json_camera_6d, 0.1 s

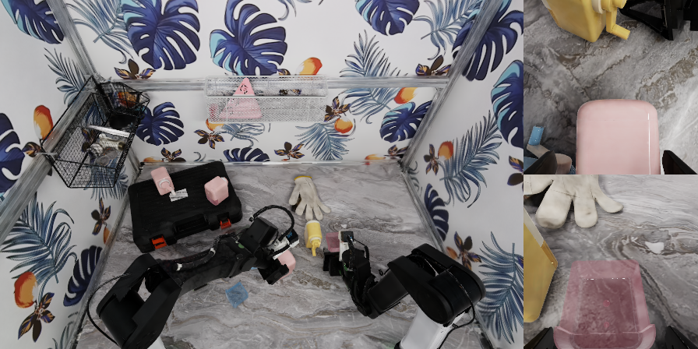R 254 254 932, -6 -31 95, 100 -5 5, 82. L 50 263 847, 51 34 79, 48 64 -59, 78. Camera 872, 0 -67 -74
{"right": {"position": [0.254, 0.254, 0.932], "rotation": [-0.033, -0.951, -0.308, 0.998, -0.050, 0.048], "gripper": 0.082}, "left": {"position": [0.050, 0.263, 0.847], "rotation": [0.714, -0.682, -0.160, 0.484, 0.645, -0.591], "gripper": 0.078}}

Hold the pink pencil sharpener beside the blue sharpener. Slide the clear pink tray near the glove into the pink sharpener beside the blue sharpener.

{"right": {"position": [0.251, 0.245, 0.933], "rotation": [-0.043, -0.942, -0.332, 0.997, -0.062, 0.047], "gripper": 0.081}, "left": {"position": [0.048, 0.271, 0.851], "rotation": [0.713, -0.686, -0.144, 0.496, 0.640, -0.587], "gripper": 0.078}}
